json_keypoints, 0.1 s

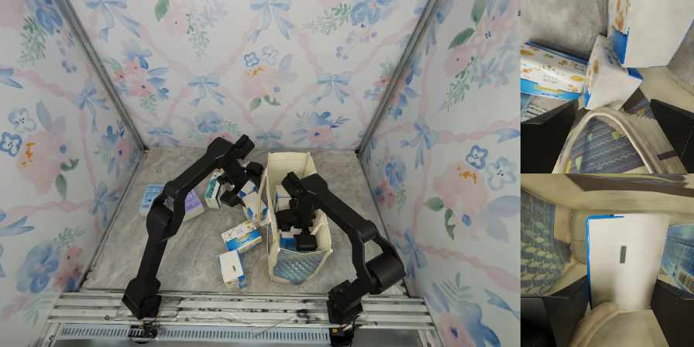R 208 -182 132, -15 2 -99, 99 6 -14, 52. L 342 -11 166, -11 -39 -92, 83 -54 14, 86. Camera -126 -51 867, 63 1 -77, 3 -100 1
{"right": {"points": [225.6, -184.3, 251.1, 172.7, -184.3, 137.5, 243.4, -179.9, 127.2]}, "left": {"points": [355.1, 35.6, 276.2, 386.4, -39.8, 173.5, 298.6, 17.8, 159.1]}}

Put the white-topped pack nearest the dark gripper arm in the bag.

{"right": {"points": [225.4, -184.4, 251.1, 192.5, -183.1, 134.7, 223.3, -181.2, 130.2]}, "left": {"points": [354.1, 38.8, 275.6, 387.6, -38.4, 174.9, 299.6, 18.2, 158.1]}}
